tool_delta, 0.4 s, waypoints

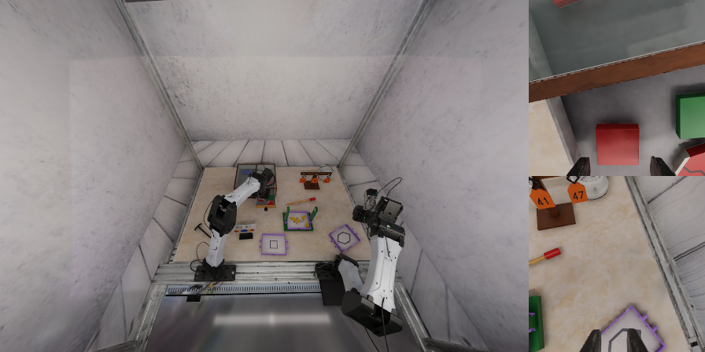R 452 649 339, 19 70 69, 97 -1 -25, 20. L -19 792 500, 4 98 19, 98 1 -21, 42. Camera 902, 0 76 65, 100 0 0

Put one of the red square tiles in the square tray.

R499499503501500499501 L499500515500502500501
